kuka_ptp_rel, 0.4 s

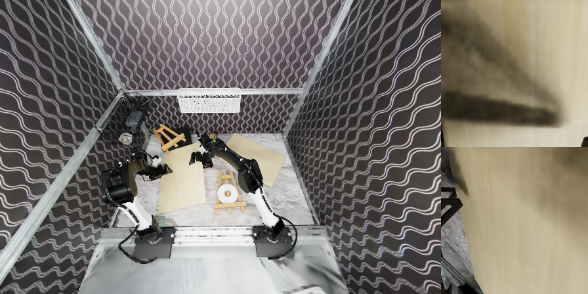R joints 40 137 127 -59 -29 39, 367 108 124, -6 58 -81, 8 -81 -59, 94. L joints 18 106 60 -33 32 4, 357 331 37, 31 -44 -84, 11 -86 50, 93. Camera -128 -37 911, 63 0 -78, -1 -100 0

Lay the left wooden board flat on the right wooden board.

R: PTP_REL {A1 0.54, A2 -6.13, A3 -10.19, A4 4.00, A5 2.51, A6 1.73}
R: GRIP(93.8)
L: PTP_REL {A1 -1.31, A2 -2.41, A3 -2.32, A4 -0.01, A5 1.37, A6 0.13}
L: GRIP(92.8)
